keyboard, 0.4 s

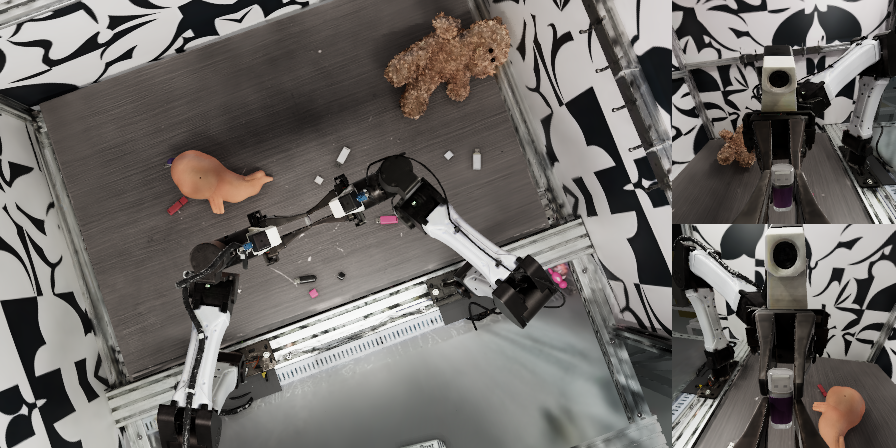R -48 1067 66, -91 2 -42, -42 -10 90, 16. L -66 1049 56, 93 -3 36, 36 11 -93, 17. Camera 1389, 0 100 5, 100 0 0

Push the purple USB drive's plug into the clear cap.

R> r3 i1 x7 L> d1 r2 s1 x7
